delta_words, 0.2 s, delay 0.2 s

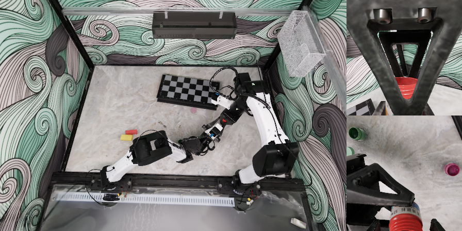R 222 793 397, -26 97 1, 63 16 76, 51. L 210 817 396, 69 -26 67, 72 23 -65, 32. Camera 995, -2 89 46, 100 2 0

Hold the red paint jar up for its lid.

R right 4 up 16 away 1 open 1 L left 7 up 1 away 12 ccw 1 close 32
